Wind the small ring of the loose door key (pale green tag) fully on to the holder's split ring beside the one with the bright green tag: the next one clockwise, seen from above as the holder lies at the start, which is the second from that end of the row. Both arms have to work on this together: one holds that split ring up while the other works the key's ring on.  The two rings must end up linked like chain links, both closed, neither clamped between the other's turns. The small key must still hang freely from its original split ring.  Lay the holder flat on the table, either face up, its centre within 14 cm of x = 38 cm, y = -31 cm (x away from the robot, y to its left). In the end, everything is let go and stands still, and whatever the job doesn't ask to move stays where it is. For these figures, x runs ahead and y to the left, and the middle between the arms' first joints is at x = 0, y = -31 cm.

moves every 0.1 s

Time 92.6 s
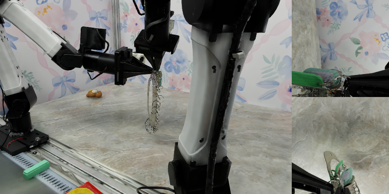C518 R502532414502587550594515470002 L499534414595511471507401485002

L500498499
L500498499
L500498499
L500498499
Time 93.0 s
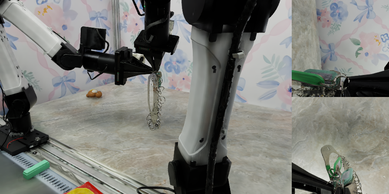C518 R502532414502587550594516470002 L500534414595511471507401485002

L500498498
L500498498
L500498499
L500498499
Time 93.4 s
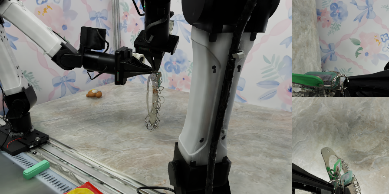C518 R502532414502587550594516470002 L499534414595511471507401485002

L500498499
L500498499
L500498499
L500498499
R501500500 L500498499
R503500500
R504500501
R504499502 L500498499
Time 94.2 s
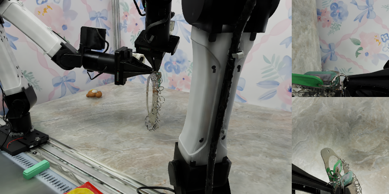C518 R502532414500587550594517470002 L499534414595512471508401485002

R503499501 L500498499
R501499501
R500499501
R499499502
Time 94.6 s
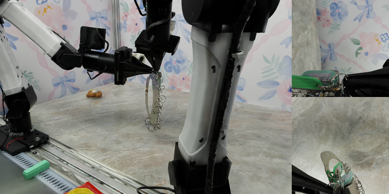C518 R502532414500587550594517470002 L499534414595511471507401485002

R499499502
R500499502
R500498502
R500498502
R500498502 L501498499
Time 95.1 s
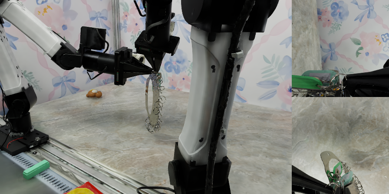C518 R502533414500587549594517470002 L499534414595512471508401486002

R500497502 L501498499
R500497501 L501497500
R500497501 L501497500
R500497501 L501497499
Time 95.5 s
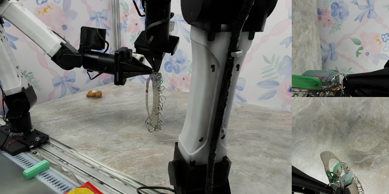C518 R502533414501587549594516470002 L499534414595512471508401486002

R500497501 L501497499
R500497501 L501498500
R499498501 L501498500
R499498501
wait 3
L500499499502501499499
R499498501 L500500499504501498499
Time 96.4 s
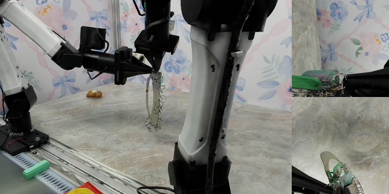C518 R502532415502587549594515470002 L499534414595511471507401485002

R499497500 L500499499506501498499
R498497500 L500499499506501498499
R498497499 L500501500510502497499
R497498497 L500503501514502496499
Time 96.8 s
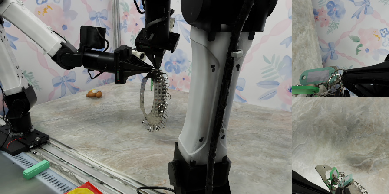C518 R503531416503586551594515469002 L499532413595510469503402479002

R497499495 L500504503518502496499
R498501493 L501505505519501496499
R501504490496500500499 L501507507520500496499
R503506487495500499499 L500510508520499497499
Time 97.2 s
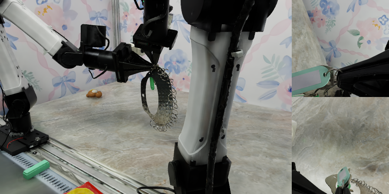C518 R501528417500584555594518472002 L499530411593508464493408460002

R503507486494500499499 L500511509515498499499
R505508486494501498499 L500513510509496502499
R506508486494501498499 L501513510504495504499
R506508486494501498499 L501514511502495505499
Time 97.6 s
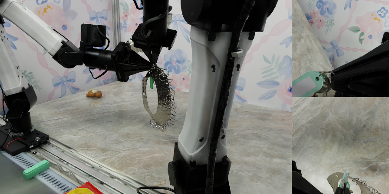C518 R500528417500583555594519472002 L499530411593507463488413452002

R506508486494501498499 L501513511501495505499
R506508486494501498499 L501514511500495505499
R505508486494501498499 L501513511500495505499
R505508487494501499499 L501512511500495505499
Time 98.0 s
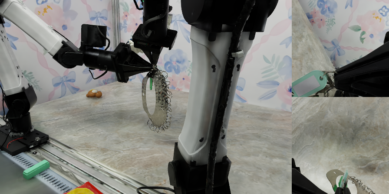C518 R501528416500584554594518472002 L499531411592509463489413451002

R504507490495501499499 L501510509500495504499
R503506492496501499499 L500507507500496503499
R503506493496500499499 L501505507500496502499
R501504496 L501504507500496501499
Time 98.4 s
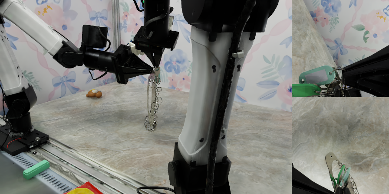C518 R502530414503586551594514470002 L499533412593511464492413451002

R499502498 L501502506500496500499
R497499501 L500502504
R497496504 L499503501
R497496504 L499503501
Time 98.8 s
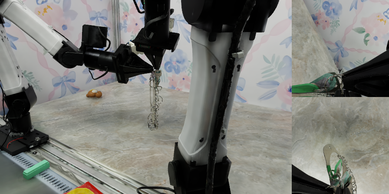C518 R502531413503587549594514470002 L500532413593511466492413451002

R497496504 L499503501
R497496504 L499503501
R498497503 L499503501
R498497503 L499503501
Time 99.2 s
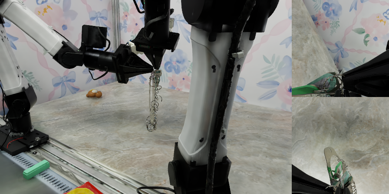C518 R502531413503587549594514470002 L500532413594510466492413451002

R498497503 L499504500
R498497502 L499504500
R498497502 L500504500
R498497502 L500504499
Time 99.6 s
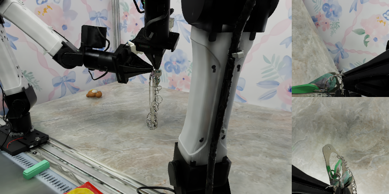C518 R502531413503587549594514470002 L500532413594510467492413451002

R498498502 L500504499
R498498502 L500504499
R498498502 L500504499
R498498502 L500504499
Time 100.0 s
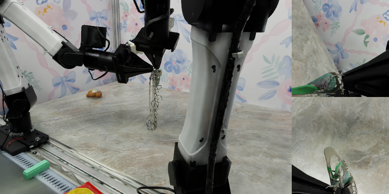C518 R502531414503587549594514470002 L500532413594510467492413451002

R498498502 L500504499
R498498501 L500504499
R498499502 L500504499
R498499501 L500504499
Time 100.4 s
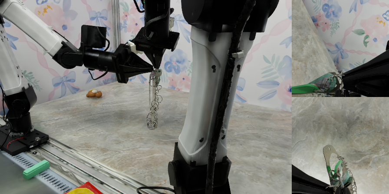C518 R502530414503587550594514470002 L500532413594510467492413451002

R498499501 L500504499
R498499501 L500504499
R498499501 L500504499
R498499502 L500504499
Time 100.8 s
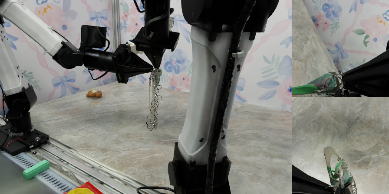C518 R502530413503587549594514470002 L499532413594510467492413451002

R499499502 L500504500
R499499501
R499500502 L500498498
R499500502 L500498498
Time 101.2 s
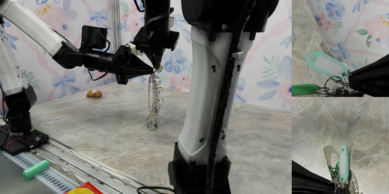C518 R502530413502587549594515470002 L499534414594512468495413451002

R499500502 L500498498
L500498498
L500498498
L500498498
L500498498
L500498498
L500498498
R500500501 L500498498507503497499
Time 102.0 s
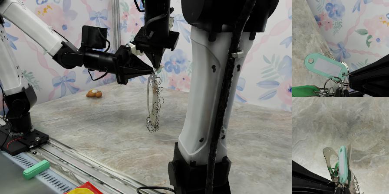C518 R502530413502587549594515470002 L500534414594512468495413451002

R500500500 L500498499515505494499
R500499499 L500498498522506492499
L500497498525506491499
R500499498 L500497498527506491499
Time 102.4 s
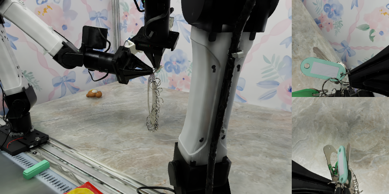C518 R502530413502587549594515470002 L499534414594512467488424437002

R500499497 L500496498528507491499
R501499497 L501496498529507491499
R501499496 L501495498529507491499
R501499495 L501494498529507491499
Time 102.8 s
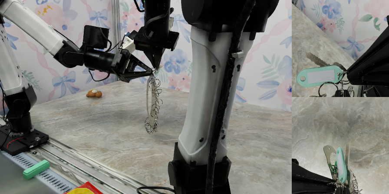C518 R502530413501587549594515471002 L499535414593515466479443420002

R501499495 L501493498529507490499
R501499495 L501493498528507490499
R501499494499501501499 L500492497527507490499
R501499493 L500492497526507491499
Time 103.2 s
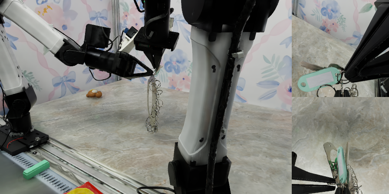C518 R502530413501587548594515471002 L499535414592517465472467410002

R500499493498500501499 L500491497525507491499
R500498493497500501499 L500490497525507491499
R500498493496500502499 L500489498525507490499
R500498493496500502499 L500489498525506490499
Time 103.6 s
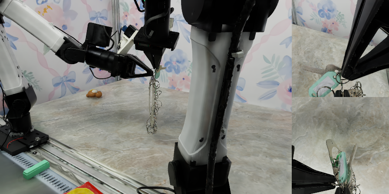C518 R502530412501588547594515471002 L500535414591519464465490407002

R500500494495500502499 L500490499524506490499
R499501494495500502499 L500491499524506491499
R500502494494500502499 L500490500525505491499
R500501495496500502499 L500489500519504492499
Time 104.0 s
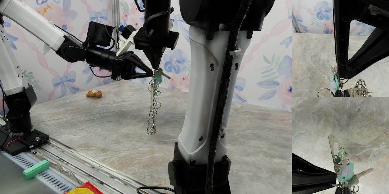C518 R501530411500590543594514471002 L500536414590521463460511409002

R500500495497500502499 L500489500512503494499
R501500496 L500488500507501495499
R501499496 L501488500504501496499
R501499496 L501488500503501496499
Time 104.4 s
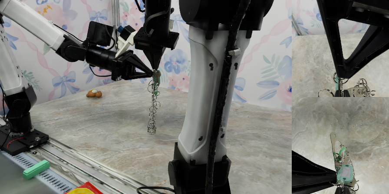C518 R501530411499590543594515471002 L499536414590522463459518411002

R501499497 L501488500503500497499
R501500497 L500489500502500497499
R501501497 L500490500
R502503497 L501491500
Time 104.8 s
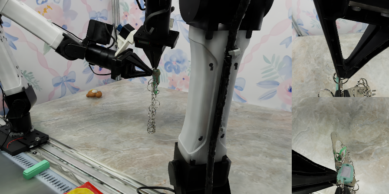C518 R501530411497590543594516471002 L499535414590522463459519411002

R502503497 L502492500
R502503497 L502492500
R502503497 L502492500500500497499
R502503497 L502492500
R502503498 L502492500
R502503498 L501492500
R502503498 L501493500
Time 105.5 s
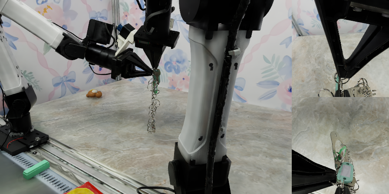C518 R501530411497591542594517471002 L499535414590522463459520411002

R502503498 L501493500
R502502498 L501493500
R502502498 L501493499
R502502498 L501494499
R502502498 L501494499
R502502498 L501494499
R501502498 L501494499
R501503498 L501494499
R501503499 L500495499
R501503499 L500495499
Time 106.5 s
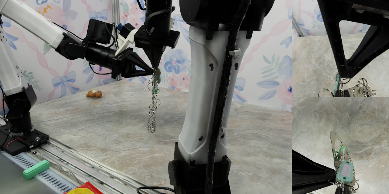C518 R501530410498590543594516470002 L500534414591522464459520411002

R501503499 L500496499
R500502499 L500497500
L499502500
L499502500
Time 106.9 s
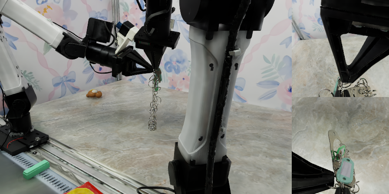C518 R501530410498591542594516470002 L500533414591520463459521411002

L499503501
L499503501
L499503501
L499503501
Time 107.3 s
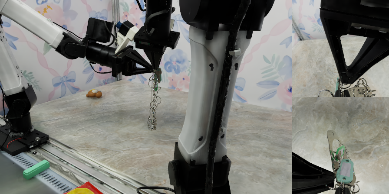C518 R501530410498591542594516470002 L500532414591519463459521411002

L499503501
L499503501
L499503501
L499503501
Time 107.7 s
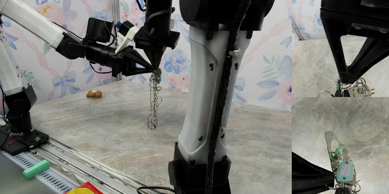C518 R501530410498591542594516470002 L500532414591519463459521411002

L499503501
L499503501
L499503501
L500503501
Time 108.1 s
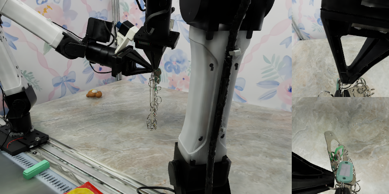C518 R501530410498591542594516471002 L500532414591520462459521411002

R501500500498500500499 L500503501504500500499
R501499500497500501499 L500503501509501498499
R501499500496499501499 L500503501513502497499
R501498500496499502499 L500502501516502496499
R501497499496499502499 L500501501517502495499
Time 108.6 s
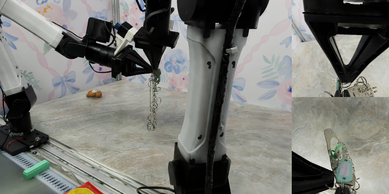C518 R501530410497592538594515470002 L499533414591521463458530414002

R501497499496499502499 L501501501518503495499
R502497499495499502499 L501501500518503495499
R502497498495499502499 L502502500518503495499
R502497498495499503499 L502502500521503495499
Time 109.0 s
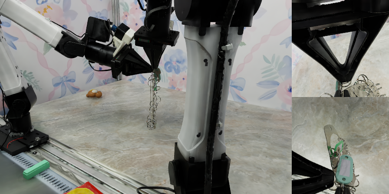C518 R501530410496594534594515470002 L499532414591521464458546422002

R502498498494498503499 L501502500524504494499
R501498498494498503499 L501502499526504494499
R501499498493498503499 L501503499527504493499
R501500497493498503499 L501503498527505494499
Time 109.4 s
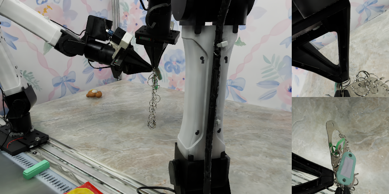C518 R501530410494596528594515470002 L499532414591522466460565436002

R501499497494498503499 L501503498528505493499
R502498498496498502499 L501502497521504495499
R501498498498499502499 L501502497514503497499
R501498499 L501502497508503499499
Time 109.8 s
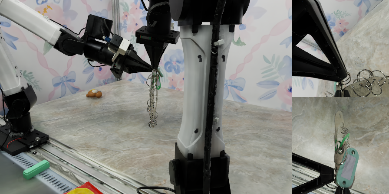C518 R501530410492597524594515470002 L500532415591524467462578450002

R502498500 L501502497504502500499
R502498500 L501502497503502501499
R501498500 L501502497
L500503497
